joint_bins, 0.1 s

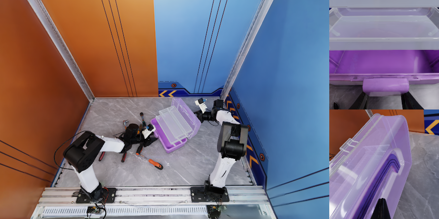R joints -12 112 79 -35 -67 -35, 434 -241 157, 35 86 -37, 74 -49 -46, 0. L joints -33 105 42 32 27 14, 330 2 66, 39 -79 -46, -89 -45 1, 46. Camera -131 -65 883, 65 0 -76, -1 -100 0

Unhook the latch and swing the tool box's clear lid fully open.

121 124 119 138 127 130 0 128 128 128 128 128 128 94
